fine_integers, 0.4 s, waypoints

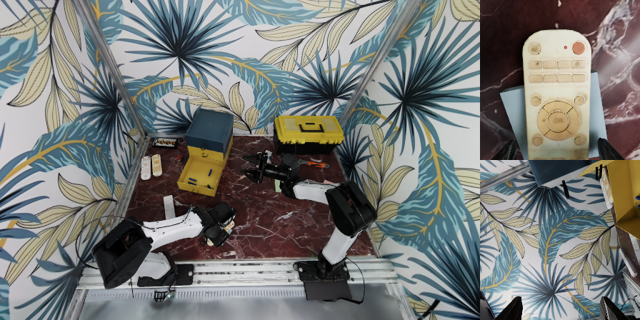R 366 7 225, 28 96 -1, -32 8 -94, 66. L 147 118 30, 13 -14 -98, -73 -68 0, 66. Camera -113 76 901, 60 -6 -80, -3 -100 5
36593,697,22548,-15092,4822,377,6616,14731,11755,2965,27972,-12181,2762,6619

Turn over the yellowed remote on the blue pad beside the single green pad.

36589,724,22571,-15093,4814,370,6628,14727,11755,2813,28069,-11996,2694,6194
